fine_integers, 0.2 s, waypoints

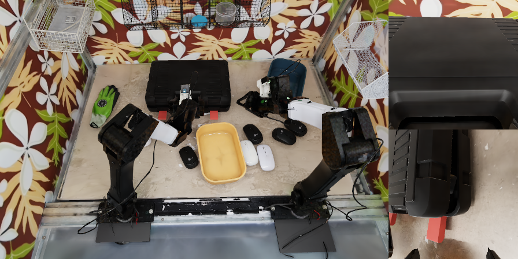R 390 -148 100, 50 58 -64, -4 -73 -69, 56. L 431 80 93, 95 -6 -30, -5 -100 2, 88. Camera -186 44 869, 52 1 -86, -2 -100 -2
39030,-14800,9960,-23252,2992,-6097,5620,43130,8011,9300,24991,-490,18254,8804

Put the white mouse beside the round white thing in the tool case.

39034,-14808,9961,-23251,2994,-6099,5480,43393,8319,9533,24528,-773,19250,9496
